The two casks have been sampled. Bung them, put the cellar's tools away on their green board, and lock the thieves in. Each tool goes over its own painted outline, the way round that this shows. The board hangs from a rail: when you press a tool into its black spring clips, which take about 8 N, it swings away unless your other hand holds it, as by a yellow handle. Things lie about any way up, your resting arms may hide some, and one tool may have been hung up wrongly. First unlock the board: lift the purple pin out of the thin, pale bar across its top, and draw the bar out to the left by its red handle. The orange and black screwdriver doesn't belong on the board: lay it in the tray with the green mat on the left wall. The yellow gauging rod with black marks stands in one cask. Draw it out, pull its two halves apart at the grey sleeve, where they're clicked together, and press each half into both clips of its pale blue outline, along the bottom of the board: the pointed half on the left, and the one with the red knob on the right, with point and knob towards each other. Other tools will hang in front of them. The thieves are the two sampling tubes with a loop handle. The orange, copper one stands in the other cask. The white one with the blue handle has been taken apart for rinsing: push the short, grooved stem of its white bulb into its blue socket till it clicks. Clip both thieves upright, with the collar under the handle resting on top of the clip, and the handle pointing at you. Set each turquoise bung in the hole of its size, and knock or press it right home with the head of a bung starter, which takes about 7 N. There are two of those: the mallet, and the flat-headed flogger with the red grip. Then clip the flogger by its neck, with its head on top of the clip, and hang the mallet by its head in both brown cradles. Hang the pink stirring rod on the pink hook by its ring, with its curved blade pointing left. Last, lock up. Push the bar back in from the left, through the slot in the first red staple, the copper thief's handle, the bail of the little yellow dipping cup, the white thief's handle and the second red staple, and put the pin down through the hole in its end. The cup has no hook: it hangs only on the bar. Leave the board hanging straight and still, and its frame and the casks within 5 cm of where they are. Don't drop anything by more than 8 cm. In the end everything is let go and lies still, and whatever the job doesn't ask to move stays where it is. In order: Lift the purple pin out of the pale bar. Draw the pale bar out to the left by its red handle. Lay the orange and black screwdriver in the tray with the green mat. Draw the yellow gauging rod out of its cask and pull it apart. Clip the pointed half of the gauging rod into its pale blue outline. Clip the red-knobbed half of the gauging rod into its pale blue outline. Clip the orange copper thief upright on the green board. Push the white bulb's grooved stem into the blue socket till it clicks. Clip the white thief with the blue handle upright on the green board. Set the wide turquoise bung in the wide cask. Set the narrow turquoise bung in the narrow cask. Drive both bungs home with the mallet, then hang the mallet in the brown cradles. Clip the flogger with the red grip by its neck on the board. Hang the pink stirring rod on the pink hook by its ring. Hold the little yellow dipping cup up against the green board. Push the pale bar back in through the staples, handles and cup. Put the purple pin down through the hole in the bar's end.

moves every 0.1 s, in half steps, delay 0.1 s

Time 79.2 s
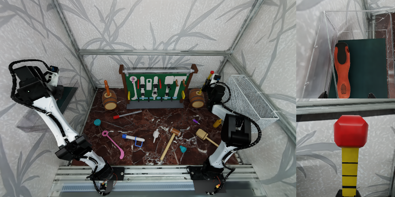C550 R612646422510496599599506491011 L378616362467565569592537509041

R500476498 L505492513503506505500
R500478498 L505492513503506505500
R500478498 L504494511503504503500
R500478498 L502496509
R498478498 L501498504
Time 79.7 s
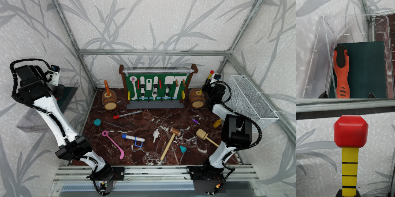C550 R612646422510499600599506490011 L379615363467564570592539508041

R500478498
R500478498
R500480498506500499490
R500480498506500499490
R500480498506500499490
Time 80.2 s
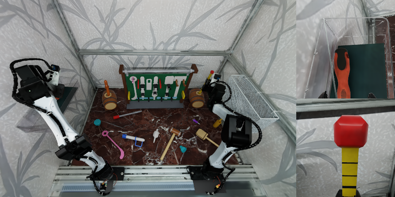C550 R612645422509499600599506491011 L379615364467563570592539508041

R500484500
R500488500
R500492500
R500494500
R500494500
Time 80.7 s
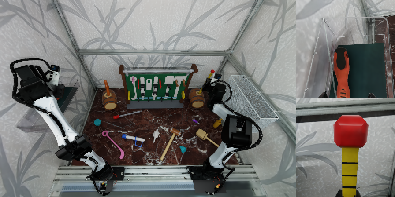C550 R612643422509498600599506491011 L379615364467563571592539508041

hold
hold
hold
hold
R501484496 L531504501499512506500
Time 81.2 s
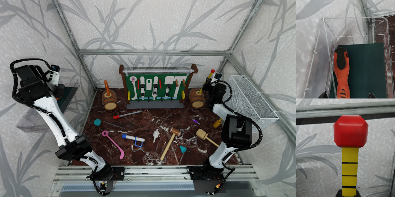C550 R611643422509497599599506491011 L379615364467563570592539508041

R500468492502500500490 L559508501497524512500
R500462492504500499490 L570504499499528514500
R502468492 L572494498504530519500
R503482497 L570498498504530519500
R502496500491500502490 L574508500502532519500
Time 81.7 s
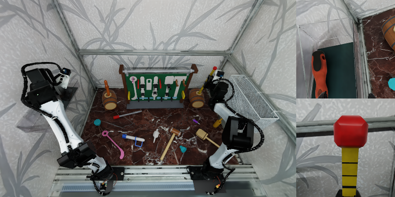C550 R611634421509491599599506491011 L392617363475563573590543494041

R504502501489500502490 L576512501502532519500
R504500499491500502490 L576514501504530519500
R504498499491500502490 L577516497504530519500
R504504499491502502490 L547506500505520515500
R506504499491502502490 L543506500505518515500
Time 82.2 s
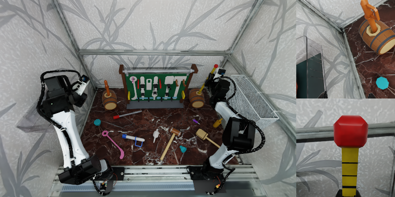C550 R611630421509491599599506491011 L412622360487561578581552473041

R506504499491502502490 L549514501505520515500
R506500499491500502490 L566526497502524517500
R506502499491500502490 L544514496503516515500
R506500499491502502490 L542510495506514518500
R506500499491502502490 L546516496506516518500
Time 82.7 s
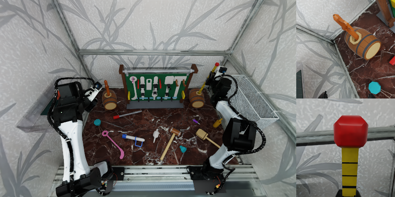C550 R611627421509491599599506491011 L424625358495559581573557463041

R504500499491502502490 L561530493506520518500
R504504499491500502490 L538518496505512515500
R504504499491500502490 L536514496509512516500
R506502499491500502490 L542518497509514516500
R506500499491502502490 L559532491508520518500
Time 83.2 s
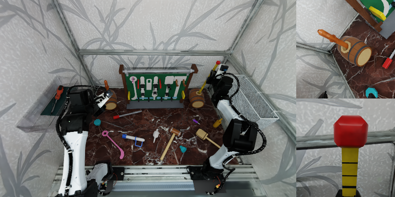C550 R611624421509491599599506491011 L438631354504556583560565453041

R506502499491502502490 L538518496507512516500
R506502499493502503490 L534516495511510517500
R506502499491500502490 L540520497512510517500
R506500499491500502490 L556534488512516519500
R506502499491502502490 L534518495509508514500
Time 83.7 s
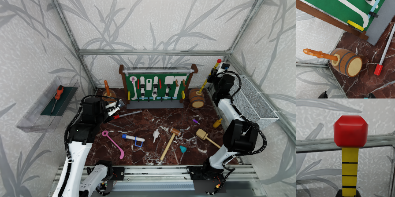C550 R612620420509491599599506491011 L450637350513554583547571447041

R504502499491502502490 L528514496513506515500
R504502499491500502490 L534520495515508516500
R504500499491500502490 L553536483514516518500
R506496499491500502490 L554534479516516518500
R507494497491502502490 L548528480518514519500
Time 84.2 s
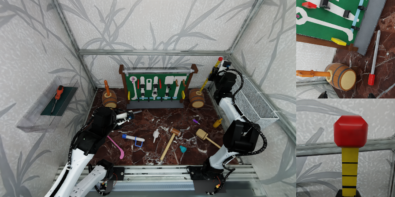C550 R612616420509491599599506491011 L464646343524550583529578444041

R507496497491502502490 L545528484519512517500
R507498497491502502490 L543530481521510517500
R506500499491500502490 L544530479521510517500
R506500499491500502490 L544530479521510517500
R507502504487500501490 L540530478523508517500
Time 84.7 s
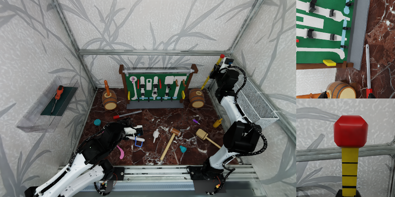C550 R612611420509490599599506491011 L477654334536545581510585448041

R506506508485498503490 L538530476523508516500
R508512510483498502490 L539528474524508514500
R498520498479494501490 L537528473525506516500
R489532487475492502490 L537528472525506516500
R479534477473488502490 L535530471525506516500
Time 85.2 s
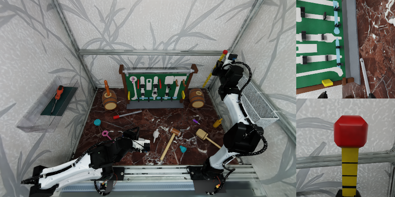C550 R612606419507493599600506493011 L488664324546540579492591459041

R465544465473486502490 L539530472525506518500
R450556458471484502490 L542532470525508518500
R446578459467484501490 L544528471525508516500
R441604462463484502490 L543524473526508514500
R432618464460482503490 L545520475526508512500
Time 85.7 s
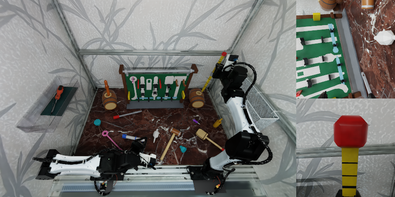C550 R605605409500500600600506500011 L499672314554537576475593472041

R429620461460482503490 L547518474526508510500
R447598472467486501490 L532508485519504506500
R447588470469488501490 L534504487519504506500
R444590467469488501490 L538504488521506507500
R433604460465484500490 L547514482524510512500
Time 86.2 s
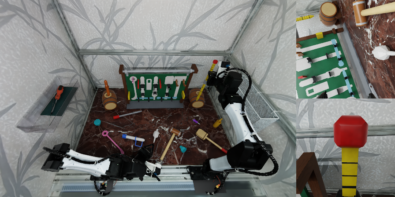C550 R594614401490512599599508509011 L508676308560533573466593486041

R449596470467488501490 L533514489518506510500
R451596470467490501490 L531508499518508510500
R445600469465488500490 L534498504519510508500
R433610462461484499490 L542508503520514513500
R449598470465488500490 L532514505516510512500
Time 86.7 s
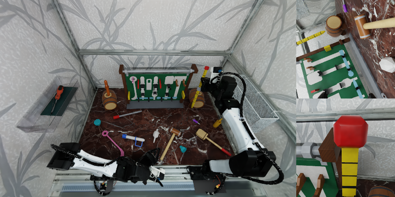C550 R582622394481521596598509518011 L516680305565531570457590500041

R451598470463490500490 L527512518512506509500
R445602469461488499490 L524508528509502504500
R431610462457486500490 L529510535507500504500
R449600470461490499490 L522510528
R452602469459490499490 L515504516
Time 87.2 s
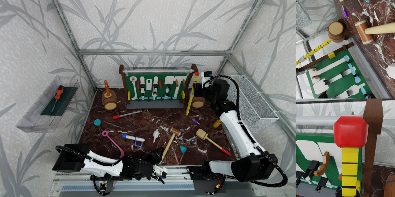C550 R570629388470532590595512527011 L520683308566530569453588507041

R448602468457490498490 L508498510
R433608462453486498490 L504498509
R448596468458490497490 L502502511
R451598470458490497490 L501504513
R447598472456488496490 L500504510
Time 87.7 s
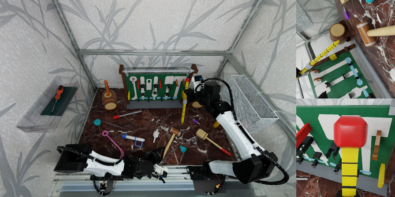C550 R560635383463543582593517533011 L521682308567529568454588508041

R431602468452484495490 L501502506
R426602463450482493490 L501496504
R427600459450482493490 L501496504
R428598455450482493490 L502496502
R429598451450482493490 L502496502
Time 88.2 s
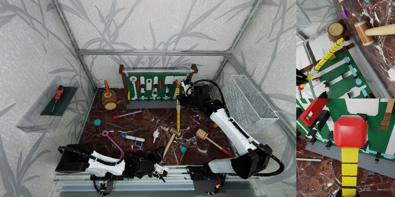C550 R546646377455559567589522540011 L521683309566530569453588507041

R430600449449482490490 L500494500
R430600445449482490490 L502494500
R452584456459486491490 L500496500
R456584451459486491490
R453586446458486488490
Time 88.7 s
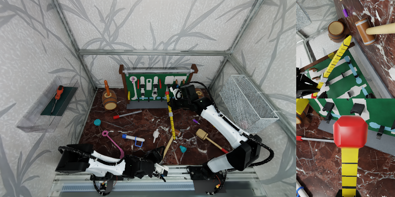C550 R534655372450569552585528545011 L522682310566529570453588507041

R438592439454482487490
R454584449458484486490
R463586446458486484490
R467580445458488484490
R465580445458486484490
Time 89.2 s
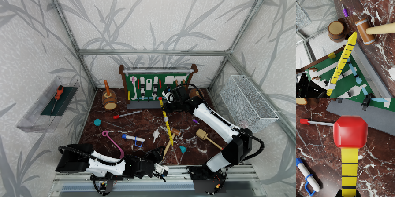C550 R523662366449578537582531548011 L522682310566529570453588507041

R466580443460486485490
R480574450464490486490
R488566452467492484490
R489560457469492485490
R491558459469492485490
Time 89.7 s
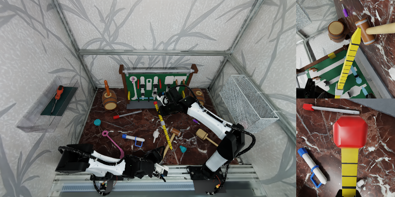C550 R517667362449582526580534550011 L522682310566529570453588507041

R493562457469492485490
R496564456469492485490
R496562456471492485490
R496560456471492485490
R499556461473494486490
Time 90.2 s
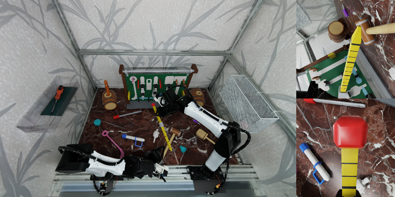C550 R515669360450584521579535551011 L522682310566529570453588507041

R502552464474494486490
R506550466474496486490
R508550467476496486490
R508550467476496486490
R508550467476496486490
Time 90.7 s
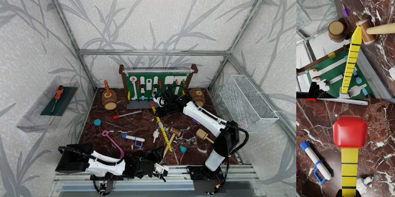C550 R514670360450584519578535551011 L522682310566529570454588507041

R507546469478496489490
R508530475483498492490
R508514483491500496490
R507506489
R503504495
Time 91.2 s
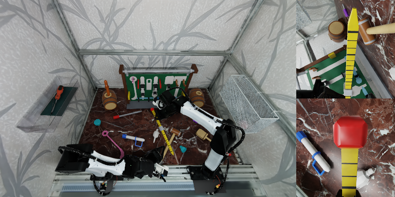C550 R514676356454588510579536549011 L522682310566529570454588507041

R503504497
R502504498
hold
hold
hold
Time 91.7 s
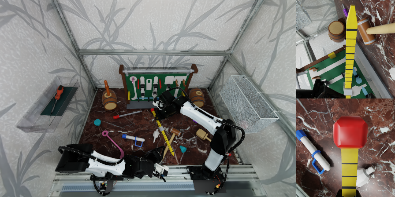C550 R515676356454588509580536549011 L522682310566529570454588507041

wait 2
R500496502
R500496502
R500496502
R500496502
R500494502
R500494502
R500496502
R500496502
R500496502 L513510513500502498500
R500496500 L524520528503504497500
R500496500 L536526539505506497500
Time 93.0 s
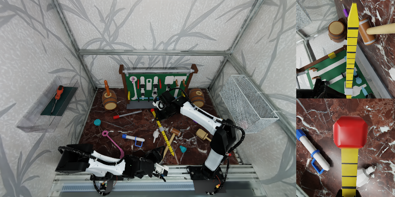C550 R515677355454589509580536549011 L522684311565529570454588507041

R500496500 L543520536505508495500
L542500522504510491500
L541488518505510489500
L541482518505508489500
L541482520504506491500
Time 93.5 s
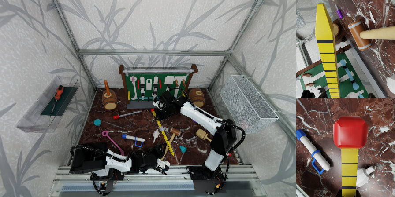C550 R515676355454588509580536549011 L526690317566530569452587508041

L539482517504504491500
L532480511504504491500
L528484511504504493500
L528484513504504493500
L531486515504504493500
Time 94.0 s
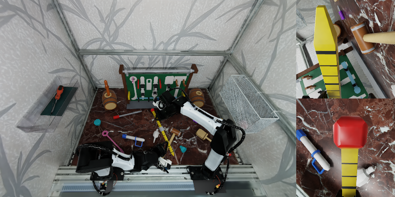C550 R515676355454588509580536549011 L529690319566529569453588508041

L531486515503504495500
L526486512503504495500
L523482507503502495500
L520486504503502495500
L518486504503502495500
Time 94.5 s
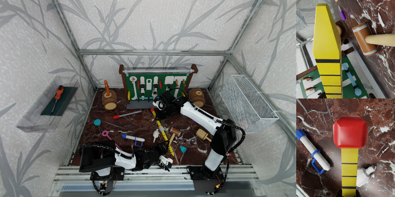C550 R515676355454588509580536549011 L531690321567529569454588508041

L518488504503502495500
L518488504503502495460
L516488504503502497460
L507490504503502497482
L502504502502502502489
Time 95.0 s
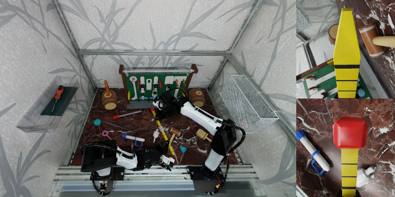C550 R515676356454588510580536549011 L533688321568526569456589510011

L502502502500500500489
L500502500500500500489
L500500500
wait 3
R495492511505500503490 L504504493498504502490
R492484525511502507490 L508508483498510502490
R488476536517502508490 L512512476495514503490
R485468550522504511490 L515516469495518505490
R479462557528504513490 L519518461493522505490
R475458564531504515490 L522520458492524506490
R474454570533506516490 L522522456492526506490
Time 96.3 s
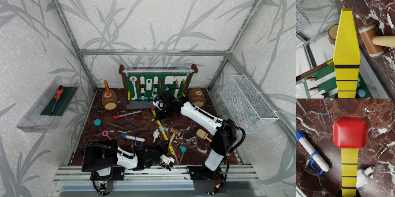C550 R515676356455588511580535549011 L533688321568526569456589510011

R474452570533506516490 L522522456492526506490
R473450574535506516490 L523522452492526506490
R472446580539506519490 L526524448490528506490
R471444584541506520490 L527526447490530508490
R467440589543508520490 L527528443490532508490
R467438593545508520490 L530528439490534508490
R467438593545508520490 L530528439490534508490
R468440587543508520490 L530526441490532506490
R478460559530506513490 L518516457495522505490
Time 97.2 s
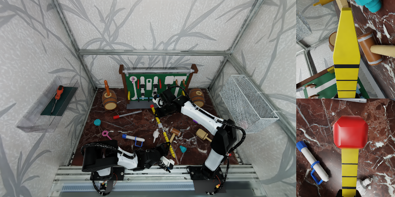C550 R512672362450584520578534552011 L535690318573529562455589512011

R495480540517506506490 L505512477497510505490
R501486533514506501490 L502510484499506504490
R504488530512506501490 L499508485499504504490
R504490526510506500490 L498508489
R503492521508504500490 L497506493
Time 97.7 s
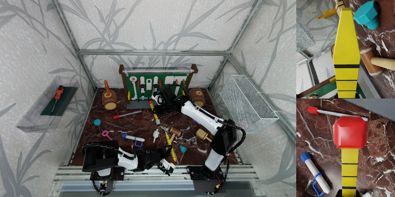C550 R510669366447580526577534554011 L537691314577530556455589513011

R503494513506504499490 L496504499
R501498506 L496504499
hold
hold
R501502496
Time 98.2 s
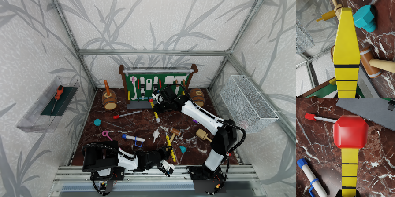C550 R511668368447579531579532553011 L537692313577531556455588513011

R501502496
R501502496
R501502496
R501502496
R501502496
R501502496
R501502496
R501502496
R500502498
R500502498
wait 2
R500502498
R519516496495496493490
R540532497491494486490
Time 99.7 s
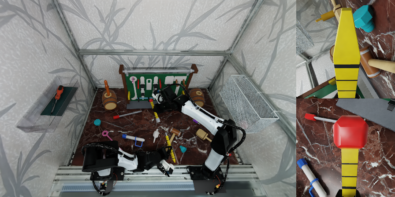C550 R511668368447579531579532553011 L537693313577532556454588513011

R562548498488492479490
R577560497487488475490
R580568491486486472490
R581574488484484472490 L495496515499494496490
R581574486481484473490 L489496530497486493490
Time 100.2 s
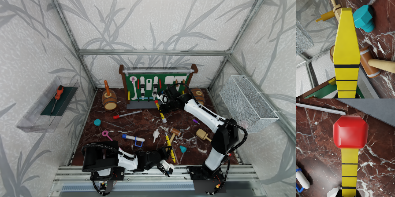C550 R523674370456586526581525553011 L537693313577532556454588513011

R583576486481484473490 L484494542498480489490
R563564486484486478490 L487492540498482489490
R563568484483486478490 L481494555499478487490
R569570485483484476490 L476500568496472489490
R585578487480486471490 L469504581497468487490
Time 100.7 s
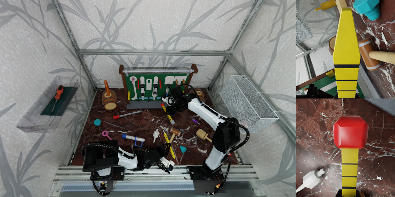C550 R536681370465591520580519557011 L534691319573529562458590508011

R571570487481488475490 L475506564496474491490
R571570483481488473490 L477502566498474489490
R576572482480486473490 L476498570499472487490
R590578482478486470490 L472496586499466485490
R576570482479490475490 L480492569499474485490
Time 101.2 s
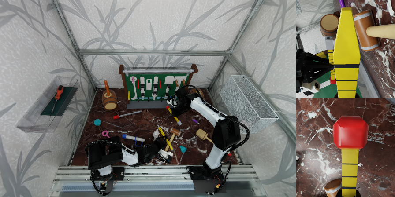C550 R550689371476596514579511560011 L528693333561527575461592499011

R568572479480488473490 L482482572502472484490
R563574477478486472490 L482478580502470482490
R568580479476486470490 L477478591502466480490
R561584477476488472490 L470482596504462482490
R547582476477490474490 L468484595504462482490
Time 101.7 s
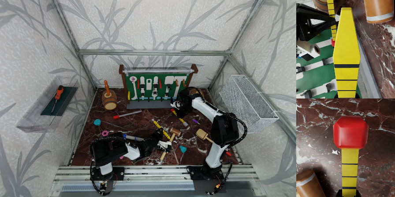C550 R561698371487599508578505563011 L523691347548522585470595492011

R532576477480490479490 L467484591504464484490
R523572479483492484490 L463484592506464483490
R519570480487494487490 L459486591506462483490
R515566479486496491490 L460490587505464485490
R513562480488496491490 L454492586507462485490
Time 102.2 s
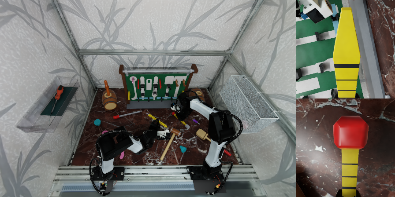C550 R563706371493600505576502564011 L516689362531518594478597489011

R510560482487496493490 L450494585507462485490
R511556480487496493490 L448496583509464486490
R511548480487496493490 L445500582509464486490
R511540478487496493490 L443500581511464486490
R512534476487496493490 L443502579511464486490
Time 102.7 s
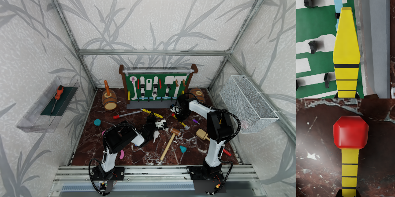C550 R563711371494600505576502565011 L507689376510512599487599489011

R512532476485496493516 L441504579514462485490
R512532474485496493516 L439506580516462485490
R512530474485498493513 L445506572515466487490
R511496478489498493500 L452512567515466489490
R508458483497498497500 L459514564512466492490
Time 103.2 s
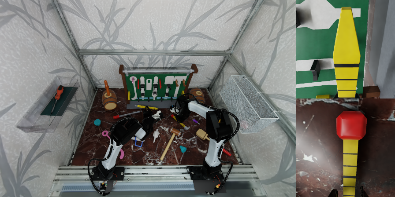C550 R564713370495600502576502565025 L496691392486504599497600495011

R504446491 L472514551510472494490
R502422500 L476512532504482499490
R500402508508500502500 L482508516502488502490
R500408508513504505513 L487506511502494502490
R503424503517510506513 L489508512
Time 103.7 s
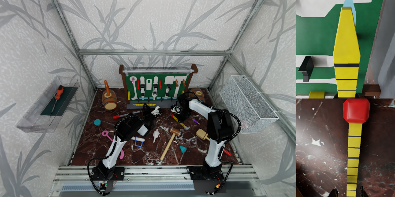C550 R564705369496600502575502566030 L493692397476501597501600499011

R507436506526516510507 L491510510
R508442512536522514500 L491512510
R506444528543526518500 L493512511
R502442544549528519500 L496506507
R501442560554528523500
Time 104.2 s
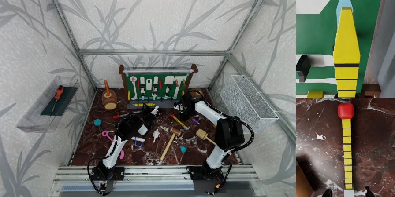C550 R566697368492598516580497560036 L492693398474501597500600499011

R500444562554528523500
R504440564556528523500
R501434568560528524500
R502428570562528524500
R504422571562528524500
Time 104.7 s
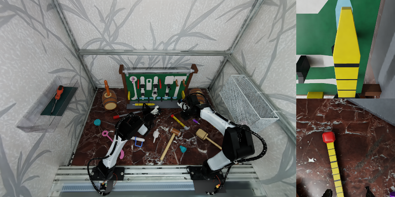C550 R567693374486590542588492546036 L492693398474500597499600499011

R506416573564528525500
R506410571564528525500
R507406567566528525500
R507402567568530526500
R508400565568530526500
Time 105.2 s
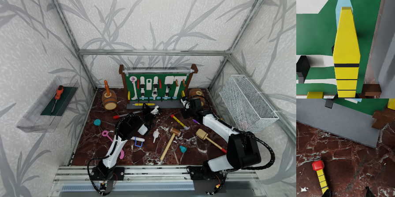C550 R569687381486573567594490531036 L492693398474500597500600499011

R505396567570530526500
R503398566570528526500
R504402564568526526500
R500408555561520522500
R497422551551516520500
